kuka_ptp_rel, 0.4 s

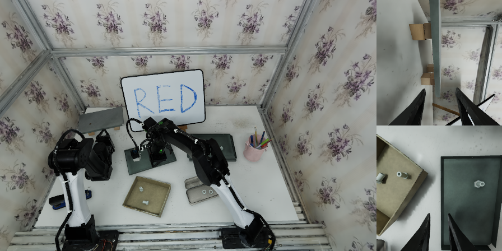R joints 43 139 122 -67 -20 -63, 311 88 64, -14 35 -93, 94 34 -2, 28. L joints 0 128 39 84 -14 -91, 481 351 67, 96 25 -8, 8 2 100, 50. Camera -146 -66 863, 65 -2 -76, -2 -100 0

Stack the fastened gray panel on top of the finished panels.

R: PTP_REL {A1 0.11, A2 0.03, A3 -5.07, A4 6.50, A5 0.27, A6 0.18}
R: GRIP(28.2)
L: PTP_REL {A1 0.03, A2 0.02, A3 0.00, A4 0.02, A5 -0.37, A6 -0.06}
L: GRIP(49.7)
